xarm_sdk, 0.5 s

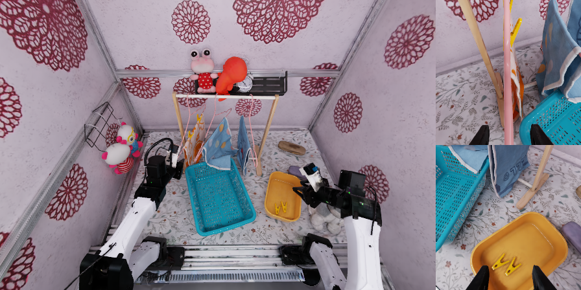R 199 -262 245, 63 43 -65, 57 -82 0, 42. L 347 239 231, 89 -23 -40, -31 -94 -14, 42. Camera -129 63 896, 64 0 -76, -1 -100 0
right.set_servo_cartesian([199.2, -261.7, 245.2, 180.0, -49.7, 34.7])
right.set_gripper_position(384)
left.set_servo_cartesian([347.4, 238.7, 231.0, -160.9, -64.9, -35.7])
left.set_gripper_position(385)

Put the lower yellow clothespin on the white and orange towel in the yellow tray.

right.set_servo_cartesian([199.2, -262.0, 245.0, 179.9, -49.7, 34.7])
right.set_gripper_position(390)
left.set_servo_cartesian([352.4, 237.4, 244.5, -159.8, -66.3, -36.8])
left.set_gripper_position(380)
